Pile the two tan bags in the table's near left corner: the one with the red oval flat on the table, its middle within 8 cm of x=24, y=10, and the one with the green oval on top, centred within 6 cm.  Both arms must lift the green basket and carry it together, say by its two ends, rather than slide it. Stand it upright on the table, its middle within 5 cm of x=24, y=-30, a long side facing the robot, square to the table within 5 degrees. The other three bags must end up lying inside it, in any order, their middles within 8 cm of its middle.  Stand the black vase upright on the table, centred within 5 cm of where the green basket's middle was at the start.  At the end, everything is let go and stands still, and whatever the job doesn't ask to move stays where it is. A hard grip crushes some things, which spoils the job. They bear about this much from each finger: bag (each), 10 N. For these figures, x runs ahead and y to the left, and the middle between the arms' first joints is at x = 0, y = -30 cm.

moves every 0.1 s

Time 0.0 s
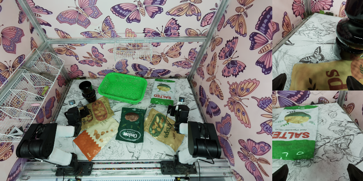C551 R569704377518546587598498481094 L386703375465543584593503537093

R494500498499501500460
R488500496498502500460
R473500490496505501460
R462499484495509501467
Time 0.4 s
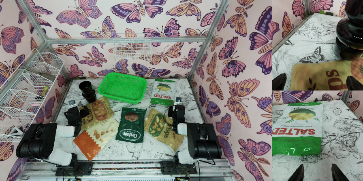C551 R562705376516549586599497483037 L386703375465543584593503537093

R450499477493514502477
R448501473491519502493
R448502471490523502500
R451501471490526502500
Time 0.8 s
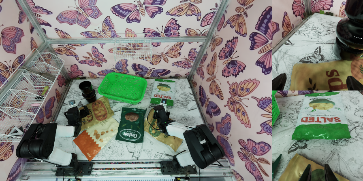C551 R536704370517557581598500480023 L386703375465543584593503537093

R454504469490527501500
R457509466489528500500
R457509464490527499500
R457506465491526498500
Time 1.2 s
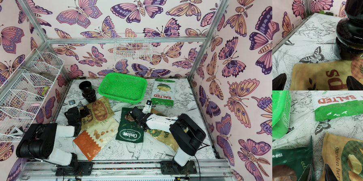C551 R510706363526567569593502464023 L386703375465543584593503537093

R457504465492525497500
R458503465492524497500
R465503467493521496500
R471505469494519496500
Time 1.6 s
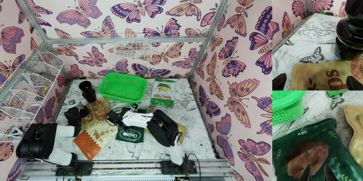C551 R487708356533573559585504448023 L386703375465543584593503537093

R489508475494515495500
R500509481495511494500
R511506486496508493500
R512501491497505493500
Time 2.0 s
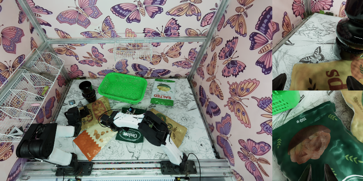C551 R483711352538576553580502440023 L386703375465543584593503537093

R511499495498503493500
R510499496499502494500
R509499496499501494500
R509500497499501493500
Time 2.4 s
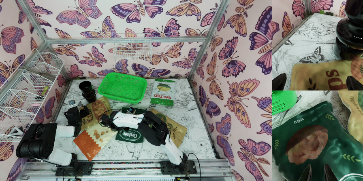C551 R484711351540576552579501438023 L386703375465543584593503537093

R508500497499500494500
R506499498500500495500
R504498499500499497500
R502497500
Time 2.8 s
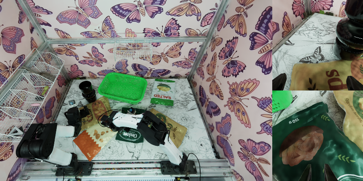C551 R485711350543575550578497438023 L386703375465543584593503537093

R501498501
R500498501
R500498502
R500499501
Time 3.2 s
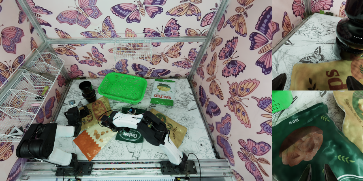C551 R485711350543575550578497438023 L386703375465543584593503537093

hold
hold
hold
R501505501
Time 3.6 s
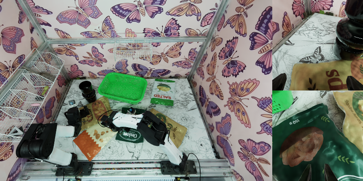C551 R486711350543574551578497438023 L386703375465543584593503537093

R502510501
R502517501
R501522502
R500523503
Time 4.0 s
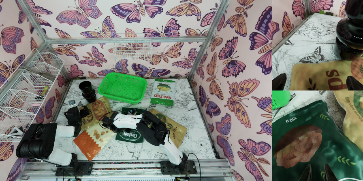C551 R486715350543574551579496439023 L386703375465543584593503537093

R499524503
R499522503
R499519503
R500513503
